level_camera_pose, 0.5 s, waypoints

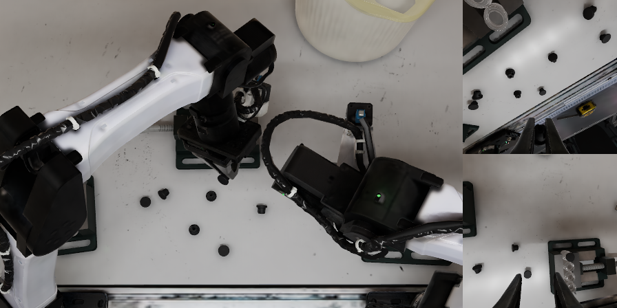R 167 726 217, 16 86 49, 99 -12 -10, 32. L -10 747 238, 13 92 -36, 83 -30 -47, 10. Camera 878, -1 94 33, 100 1 0
R542681304516586549599488490032 L497687310513592464583470453010

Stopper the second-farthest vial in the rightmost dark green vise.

R532676309511564576595470512033 L514678316539584461591458501000
